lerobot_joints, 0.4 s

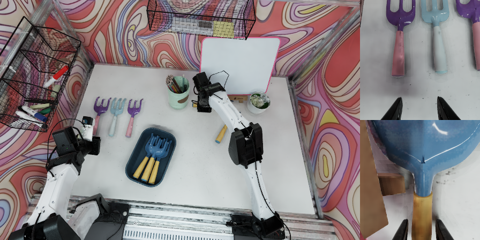R joints 26 151 136 -58 9 114, 523 -74 21, 32 -3 -95, -95 -2 -32, 32. L joints 25 64 29 -17 12 24, 275 391 88, 63 6 -78, -1 -100 -9, 43. Camera 35 18 857, 42 2 -90, 9 -100 2
{"right_j1.pos": 26.2, "right_j2.pos": 150.6, "right_j3.pos": 135.5, "right_j4.pos": -58.4, "right_j5.pos": 8.6, "right_j6.pos": 113.7, "right_grip.pos": 34, "left_j1.pos": 24.7, "left_j2.pos": 64.0, "left_j3.pos": 29.0, "left_j4.pos": -17.0, "left_j5.pos": 12.1, "left_j6.pos": 24.3, "left_grip.pos": 46}

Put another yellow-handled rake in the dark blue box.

{"right_j1.pos": 26.2, "right_j2.pos": 150.6, "right_j3.pos": 135.5, "right_j4.pos": -58.4, "right_j5.pos": 8.6, "right_j6.pos": 113.7, "right_grip.pos": 0, "left_j1.pos": 24.7, "left_j2.pos": 64.0, "left_j3.pos": 29.0, "left_j4.pos": -17.0, "left_j5.pos": 12.1, "left_j6.pos": 24.3, "left_grip.pos": 47}
